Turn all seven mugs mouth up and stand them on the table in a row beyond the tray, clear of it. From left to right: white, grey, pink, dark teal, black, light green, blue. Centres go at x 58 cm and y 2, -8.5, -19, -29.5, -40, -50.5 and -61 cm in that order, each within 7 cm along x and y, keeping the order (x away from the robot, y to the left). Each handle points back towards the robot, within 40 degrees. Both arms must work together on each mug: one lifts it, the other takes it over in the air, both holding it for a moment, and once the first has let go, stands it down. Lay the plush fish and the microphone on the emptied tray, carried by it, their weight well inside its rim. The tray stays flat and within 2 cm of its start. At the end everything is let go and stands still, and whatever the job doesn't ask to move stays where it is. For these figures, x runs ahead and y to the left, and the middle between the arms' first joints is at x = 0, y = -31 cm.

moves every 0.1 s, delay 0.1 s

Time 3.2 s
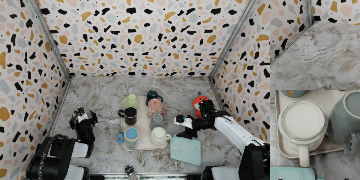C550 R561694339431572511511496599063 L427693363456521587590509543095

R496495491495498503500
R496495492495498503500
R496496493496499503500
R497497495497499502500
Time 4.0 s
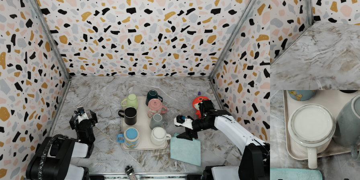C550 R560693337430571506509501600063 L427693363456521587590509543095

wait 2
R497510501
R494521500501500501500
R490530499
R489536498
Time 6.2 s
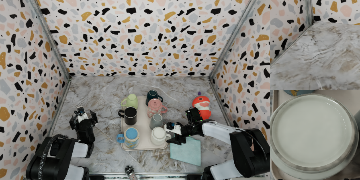C550 R550710337427568506507499600063 L427693363456521587590509543095

R504508498499502497500
R504508498499502498500
R503506499500502498460
R502503500500501499460
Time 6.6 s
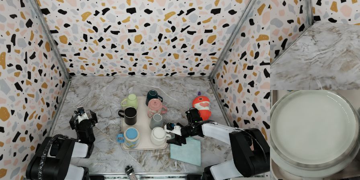C550 R551712336428569506509500600044 L427693363456521587590509543095

R501500502500501499460
R500499501500500500477
R500499501500500500487
R500499501500500500487
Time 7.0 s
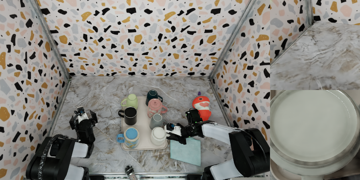C550 R551713337429570507509500600014 L427693363456521587590509543095

R500499501500500500487
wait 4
R500487499 L502499501500501498500
R500475498 L505498502500502496500
R499461497 L507496503501503493500
R497449497 L509493505502504491500
R495445497502499504490 L510492507502504491500
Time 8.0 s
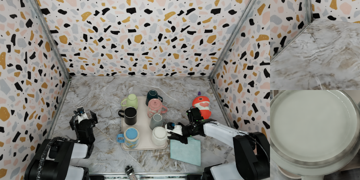C550 R552706337431572507510500599014 L427693363458524588591506542095

R492447494499500506490 L513490509502505489500
R490450491494502507490 L516488511502506486500
R490462491494501507490 L514489510502505488500
R485460495492504510490 L517489510501506486500
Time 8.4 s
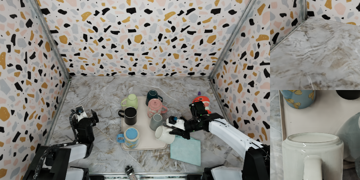C550 R551694337431572508512501599014 L429692364462526589592497540095

R481458498491506514490 L520491510501507484500
R473452505489508519490 L523488511501509481500
R468449510488510523490 L525485512502509479500
R465452513487511525490 L527485512502510478500
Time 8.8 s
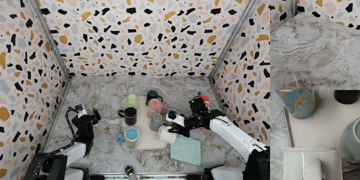C550 R549687337428569506521513597014 L434690366471531591592484535095

R463456516486512526490 L527485512502510477500
R461459522486512527490 L529485512502511476500
R460459526487512527490 L529483512502511475500
R460459529488512528490 L530481512503511475500
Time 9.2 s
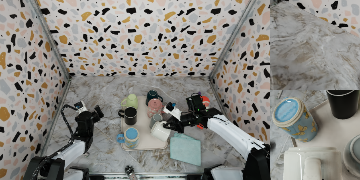C550 R539682342419558508535537586014 L441688369488536592588461527095

R460459530489512528490 L530479512503511474500
R460461531489512528490 L530477512503511474500
R461464530489511528490 L530476513503511474500
R462466530490511528490 L530476513503511474500
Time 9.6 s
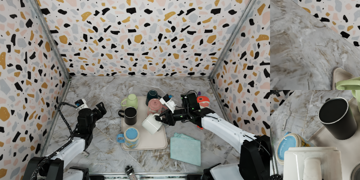C550 R530679351412546514542557570014 L449685372504536593578441520095

R463464530491511527490 L529478513503511474500
R464461532493511527490 L528479513503511474500
R465459534494513527490 L528476513504511474500
R466459536495514526490 L528470514506510474500
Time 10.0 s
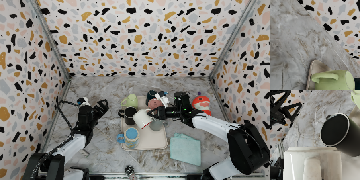C550 R520680359408535519540577550014 L457685374520537591563424516095

R467457537496515526490 L528465515508510474500
R468453538497515527490 L528464515509510474500
R468447540499516527490 L528464515509510474500
R469448541499517527490 L527463514509510475500
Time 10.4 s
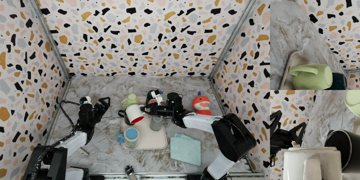C550 R510682367408527528535590527014 L463683376534530589544411514095

R470447539500517527490 L527461514509510475500
R473446538500517526490 L527461513510510476500
R476444536502516526490 L526462512510510478500
R483442529506513523490 L521465509509508483500
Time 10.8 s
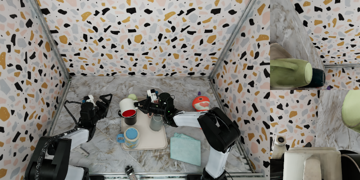C550 R502683376411522540527596506014 L469680379544521587525404511095

R485440525508512522490 L518466508510507485500
R487439522510510521490 L517466507510507487500
R486438521511509521490 L516470507509507488500
R488438518512507519490 L513471506508506490500
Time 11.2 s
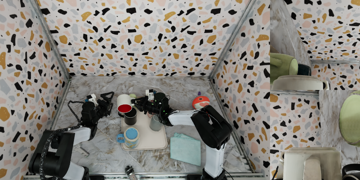C550 R498684381415520548520598494014 L473677381550514586513401509095

R490439516513506518490 L512472505509505492500
R490438515514506518490 L511473505508505493500
R489439514514505518490 L512475505508505493500
R489440513514505518490 L511476505508505493500
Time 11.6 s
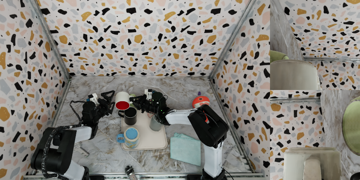C550 R496684384417520552516598488014 L474676382552510585507401508095

R489439513514505518490 L512476504508505493500
R489438510515503517490 L512475503508505494500
R489436506517501516490 L512474502509505495500
R489436503518500515490 L513474501509506496500
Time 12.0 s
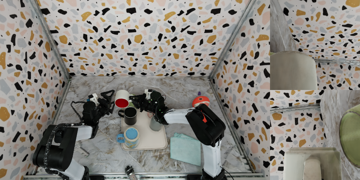C550 R496684387419520556513598484014 L474676383551509586504400508095

R490437502519500514490 L514475500508506496500
R490438501519499514490 L514475500508507497500
R489438501519499514490 L514475500508507497500
R490440500518498514490 L514478498508507497500
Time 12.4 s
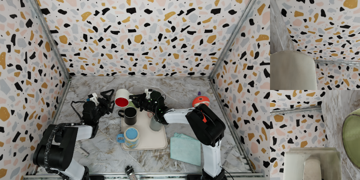C550 R496682389421517558511598486014 L474674384550506586502400506095

R490446497517497512490 L514484496506507498500
R491453494515497511490 L515490494503508498500
R491455494514496510490 L515493494502508498500
R491455494514496510490 L515493494502508498500
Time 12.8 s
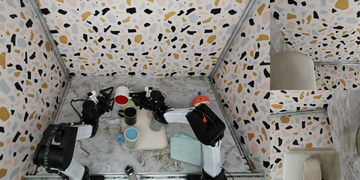C550 R496680390421515559509599488014 L473671385549503587502400502095

R494449498515500512490 L516493492502513498500
R498443501516505513490 L517492490502518498500
R503437505517509514490 L518491489502523498500
R506432508517512515490 L520491487502525498500
R509430509517512515490 L522492485502526499500
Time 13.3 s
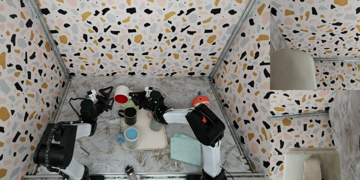C550 R496679391424513564508599489014 L473670385556501583501400501095

R508432507517510515490 L522494484502522499500
R508430506517509515490 L521495484502521499500
R507429504518508515490 L520496484502519499500
R507430503517507514490 L513496489502515500500
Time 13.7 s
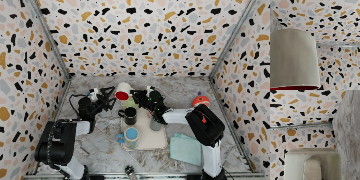C550 R497677393429511570505599490014 L477669382569500573499400501095

R511431504517508514490 L504497495501509501500
R515431507517509514490 L500499499501507501500
R516429508517509515490 L498501500500506501500
R515428506517508515490 L496503502500504501500
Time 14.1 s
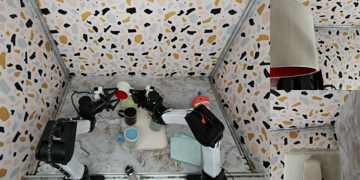C550 R497675394432509573504600491014 L482667379579498562498400499095

R513429504517506515490 L494503502
R512431502517505514490 L494503503
R511433501517504513490 L493502504
R510433500517503513490 L492502506499497500500
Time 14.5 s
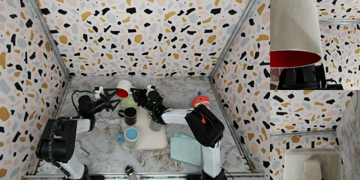C550 R498674395435508576503600492014 L482667378582498558498400499095

R509433499517503513490 L492503506499496500500
R509433499517502513490 L493503506499497500500
R509436499516502513490 L495502504
R507448499514501511490 L497501503
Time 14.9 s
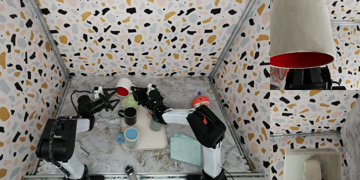C550 R499666395436501577499600498014 L481668379581498559498400500095

R504466500510501508490 L498500502
R502486500506501504490
hold
R500505501
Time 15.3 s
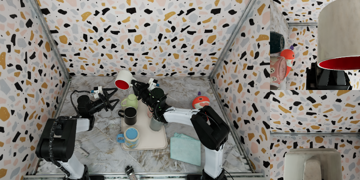C550 R500655395437489577491599507014 L480668380581498559498400499095

R500508501
R499509501
R499510501
R499510501
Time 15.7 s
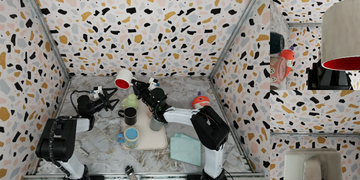C550 R500655395437487577490599508014 L480668380580498559498400499095

R499510501
R499510501
R499510500
R499509501
R500508500
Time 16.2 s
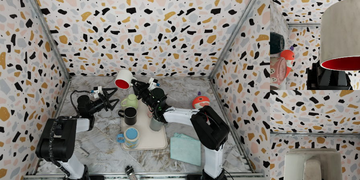C550 R500656395437488577491599508014 L480668380580498559498400499095

R500506500
R500504500
R500503500
R501504500
R500503499 L500496500501498502500
R500503499 L500491501502497503500
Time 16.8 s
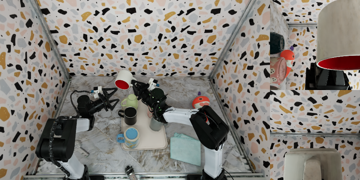C550 R500657395437489577492599507014 L480668380580498560498400500095

L500486501503495504500
L501479500505495504500
L500476499507495505500
L502478499506495505500
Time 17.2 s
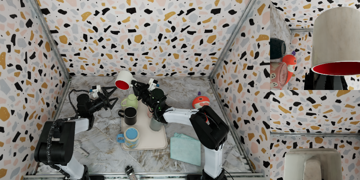C550 R500657395437489577492599507014 L479665381577500564502400497095

L503481499505495505500
L503481499505495505500
L507480505505495505500
L510479511505495505500
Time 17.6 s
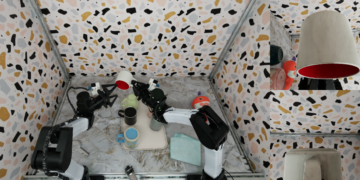C550 R500657395437489577492599507014 L479660382573501568507400494095

L515483516504497504500
L517490519503498502500
L517499520
L516505519
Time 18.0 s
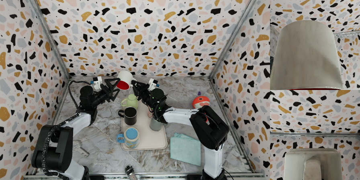C550 R500657395438489578492599507014 L484656389572500570510401490095

L515501514
L510496508
L509495506
L508497506
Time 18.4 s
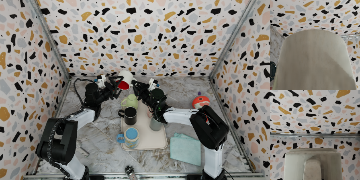C550 R500657395438489578492599507014 L487657393571501571510401492095

L510498506
L510498506
L510498505
L510497505
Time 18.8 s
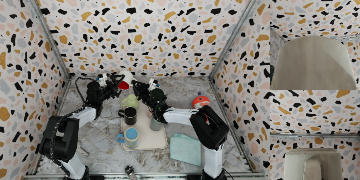C550 R500657395438489578492599507014 L488657396571501571510401492095

L509498503
L507498501
L505498499
L505498499
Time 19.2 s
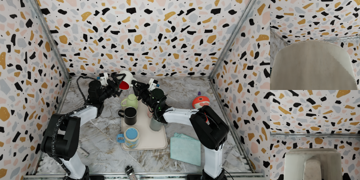C550 R500657395438489577492599507014 L489657397571501571510401492095

L505498499
L505498499
L504498499
L502499499
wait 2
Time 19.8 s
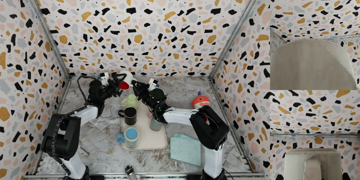C550 R500657395438489577492599507014 L490656397571501570510401491095

hold
L500499499500500500460
L500499499500500500460
L500499499501500500460
L501499499501500500460
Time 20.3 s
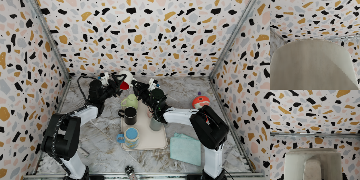C550 R500657395438489577492599507014 L490656397571501570511401491085

L501499499501500500460
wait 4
R500500500500500500536
R500500501500500500536
R500501501500500500527
